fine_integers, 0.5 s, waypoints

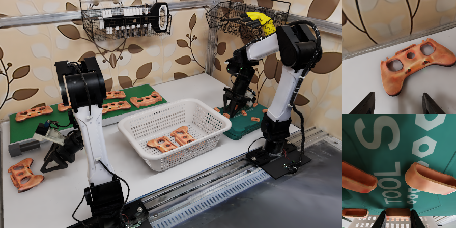R 217 -275 74, -1 39 -92, -100 -2 0, 30. L 287 417 53, 11 86 -50, 96 -23 -17, 57. Camera -474 383 634, 74 -42 -52, -49 -87 -1
21706,-27541,7374,-20273,19826,4161,2971,28706,41664,5327,-18153,-12945,-8726,5683

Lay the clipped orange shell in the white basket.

21692,-27525,7436,-20374,19667,4213,0,27662,42255,5527,-15123,-15104,-9655,5642
